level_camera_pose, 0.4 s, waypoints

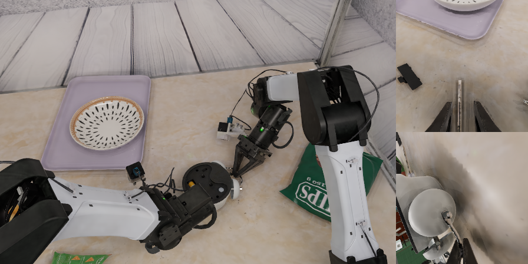R 99 697 472, -54 66 -53, 50 75 43, 5. L -124 678 371, -36 65 66, 88 0 48, 25. Camera 718, 0 75 66, 100 0 0
R525674368446566447550575543005 L469670343464565566588500548025

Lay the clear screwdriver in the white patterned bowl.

R525674368446566447550575543001 L468673344463566566588502547026
